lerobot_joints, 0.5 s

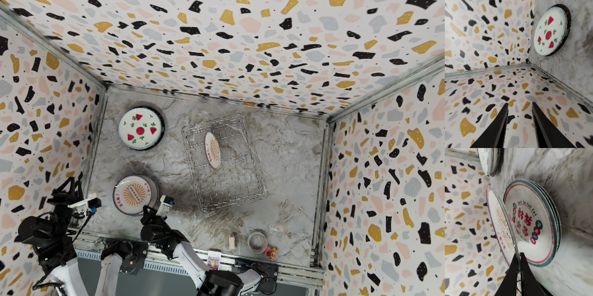R joints 71 121 77 10 9 98, 208 228 87, 42 72 -55, -28 -47 -84, 4. L joints 37 56 54 -24 28 102, 295 436 299, 92 11 -37, -37 -6 -93, 36. Camera 399 -89 1119, 12 2 -99, 16 -99 0
{"right_j1.pos": 71.5, "right_j2.pos": 121.0, "right_j3.pos": 77.2, "right_j4.pos": 9.7, "right_j5.pos": 8.9, "right_j6.pos": 97.6, "right_grip.pos": 5, "left_j1.pos": 37.0, "left_j2.pos": 55.8, "left_j3.pos": 53.5, "left_j4.pos": -23.9, "left_j5.pos": 27.8, "left_j6.pos": 102.2, "left_grip.pos": 39}

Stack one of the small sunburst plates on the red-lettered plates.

{"right_j1.pos": 71.7, "right_j2.pos": 126.5, "right_j3.pos": 75.3, "right_j4.pos": 15.0, "right_j5.pos": 8.8, "right_j6.pos": 99.8, "right_grip.pos": 0, "left_j1.pos": 37.0, "left_j2.pos": 55.8, "left_j3.pos": 53.5, "left_j4.pos": -23.9, "left_j5.pos": 27.8, "left_j6.pos": 102.2, "left_grip.pos": 39}
